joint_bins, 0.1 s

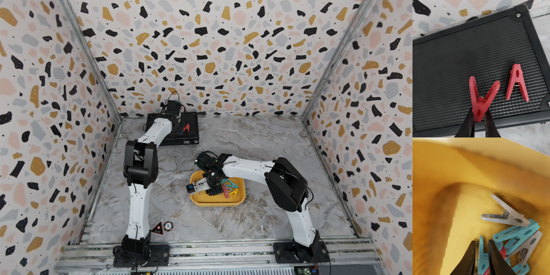R joints 51 122 88 -47 -6 -56, 253 46 22, 0 19 -98, 95 30 5, 16. L joints -12 130 111 -37 -8 3, 569 215 103, 57 2 -82, -15 -98 -13, 13. Camera -134 80 879, 64 -3 -77, -2 -100 2

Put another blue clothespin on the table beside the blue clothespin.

128 129 129 127 128 128 44 128 128 127 128 128 128 22
